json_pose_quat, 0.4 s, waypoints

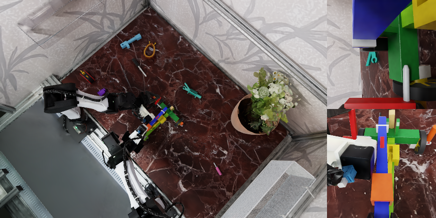R 183 -6 135, 77 7 -64, 7 -100 -3, 14. L 345 77 88, 79 -46 -42, -45 4 -89, 61. Camera 179 -152 1166, 15 15 -98, 71 -70 0
{"right": {"position": [0.183, -0.006, 0.135], "rotation": [0.030, -0.904, -0.023, -0.426], "gripper": 0.014}, "left": {"position": [0.345, 0.077, 0.088], "rotation": [0.224, -0.487, 0.686, -0.491], "gripper": 0.061}}

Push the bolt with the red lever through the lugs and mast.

{"right": {"position": [0.188, -0.015, 0.139], "rotation": [0.007, -0.897, -0.023, -0.442], "gripper": 0.000}, "left": {"position": [0.354, 0.062, 0.113], "rotation": [0.240, -0.482, 0.653, -0.532], "gripper": 0.021}}
